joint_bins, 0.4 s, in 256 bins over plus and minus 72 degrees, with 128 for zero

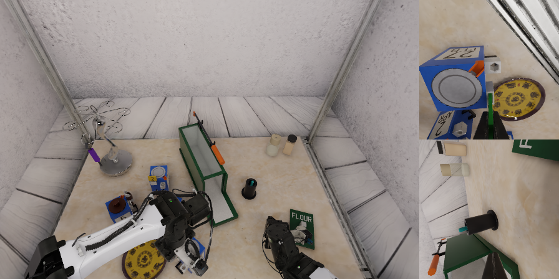R joints 32 53 10 9 33 110, 268 -244 87, 88 -9 -46, -46 6 -89, 0. L joints -55 93 78 -78 0 81, 159 83 134, -3 3 -100, -70 71 4, 3. Camera -75 5 863, 69 -4 -72, -4 -100 2

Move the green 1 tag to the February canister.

128 128 128 128 128 128 0 128 128 128 128 128 128 0
